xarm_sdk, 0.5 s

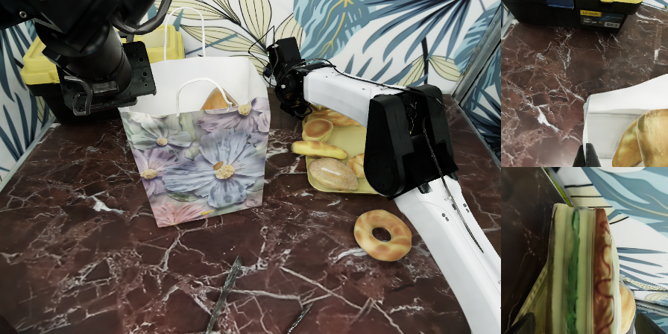R 639 -126 56, 74 -40 -54, 35 -46 82, 75. L 324 209 254, 58 22 -79, 36 -93 1, 2. Camera -36 11 511, 67 2 -74, 4 -100 1
right.set_servo_cartesian([639.3, -126.2, 55.9, 123.5, -11.6, 53.9])
right.set_gripper_position(674)
left.set_servo_cartesian([324.2, 208.6, 253.6, 179.6, -38.2, 21.6])
left.set_gripper_position(19)

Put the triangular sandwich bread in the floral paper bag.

right.set_servo_cartesian([651.5, -137.4, 54.6, 122.6, -13.1, 52.6])
right.set_gripper_position(662)
left.set_servo_cartesian([324.1, 208.7, 253.8, 179.5, -38.2, 21.6])
left.set_gripper_position(0)
